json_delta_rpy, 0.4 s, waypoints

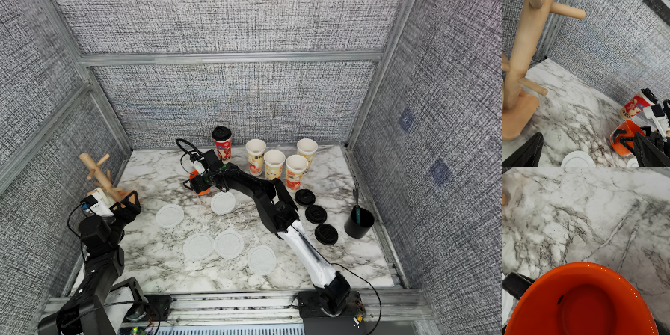R 469 158 71, 40 58 -70, 74 -66 -13, 82. L 300 375 188, 99 6 -14, 13 -82 56, 87. Camera -170 -67 874, 66 0 -75, -2 -100 -2

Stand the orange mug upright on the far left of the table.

{"right": {"position": {"x": 17.9, "y": 9.7, "z": -25.4}, "rotation": {"roll": -1.8, "pitch": -7.5, "yaw": -4.2}, "grip": 0.80}, "left": {"position": {"x": -3.1, "y": 47.3, "z": -32.3}, "rotation": {"roll": -2.1, "pitch": 2.5, "yaw": 5.9}}}
